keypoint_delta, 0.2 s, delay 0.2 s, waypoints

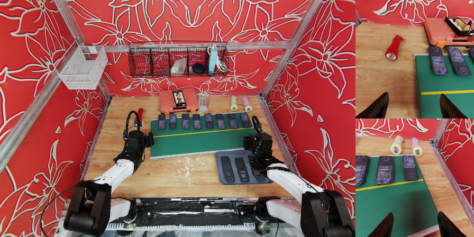R 388 746 443, 24 47 85, 97 -17 -18, 62. L -197 742 467, 1 48 88, 100 -6 3, 69. Camera 864, -2 79 61, 100 2 0

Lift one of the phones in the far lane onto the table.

R466480468491567440484571453 L564494532486523489495520483
